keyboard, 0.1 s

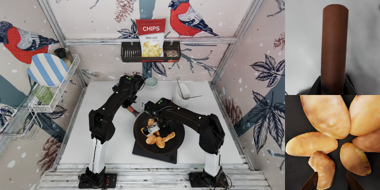R 120 773 353, 17 98 -9, -27 13 95, 45. L -115 701 510, -29 94 19, 59 2 81, 31. Camera 884, -1 77 64, 100 1 0

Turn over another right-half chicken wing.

L> x7
